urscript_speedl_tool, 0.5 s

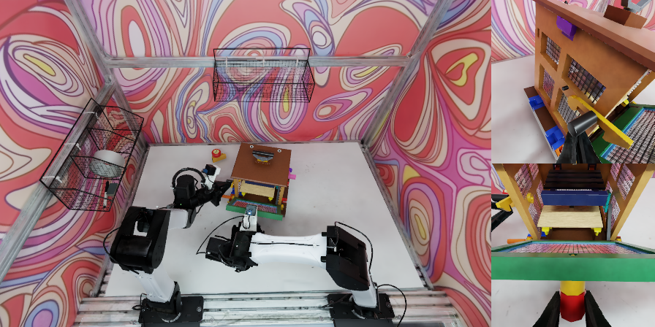R 16 762 357, 17 50 85, 98 0 -20, 23. L -74 765 516, 77 24 59, 64 -26 -72, 0. Camera 905, 0 77 63, 100 1 0

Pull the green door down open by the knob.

speedl(in_tool([-0.100, 0.001, 0.041, 0.00, 0.15, 0.00]), a=5) # right
rq_move(203) # right
speedl(in_tool([0.000, 0.000, 0.000, 0.00, 0.00, 0.00]), a=5) # left
rq_move(255) # left
